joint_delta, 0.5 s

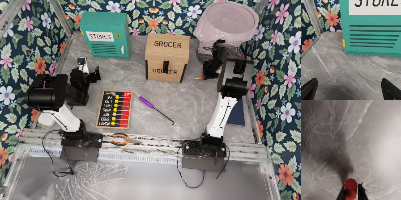R joints -7 120 90 -55 -8 78, 412 -328 33, 7 12 -99, -99 -11 -9, 15. L joints 3 93 16 64 -3 1, 381 335 97, 96 11 -25, 10 -99 -4, 94. Camera -197 -49 878, 46 3 -89, 7 -100 0

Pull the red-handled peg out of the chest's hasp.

R502517496469509506485
